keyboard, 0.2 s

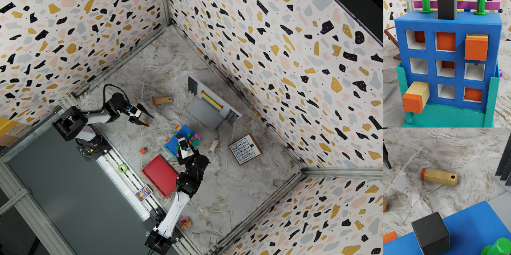R -37 1253 123, -32 47 83, 93 -1 36, 28. L -210 1335 243, 87 4 -49, -49 -1 -87, 43. Camera 1508, 0 99 16, 100 0 0

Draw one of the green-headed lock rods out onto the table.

R> a2 f2 w2 x1
